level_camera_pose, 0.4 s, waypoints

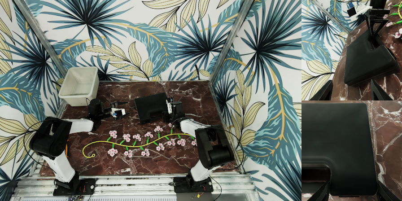R 126 818 506, -19 70 69, 96 0 26, 71. L -138 738 493, 89 18 42, 19 69 -70, 60. Camera 880, 1 80 60, 100 -1 0
R531704377481570569596500526071 L465685373589518542519569430060

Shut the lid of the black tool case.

R529704379475558578595500531066 L465685373589519542519569430062
